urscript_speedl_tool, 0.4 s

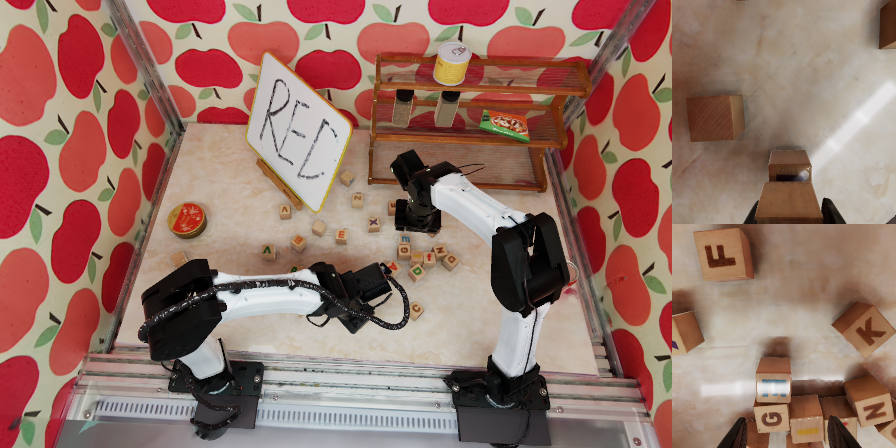R 178 869 498, 2 99 16, 99 -1 -11, 48. L 32 893 298, 21 96 20, 65 1 -76, 30. Camera 955, -1 86 51, 100 1 0

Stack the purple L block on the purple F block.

speedl(in_tool([-0.003, -0.004, 0.033, -0.02, 0.00, 0.03]), a=5) # right
rq_move(126) # right
speedl(in_tool([-0.005, 0.000, 0.015, -0.01, -0.01, 0.00]), a=5) # left
rq_move(211) # left
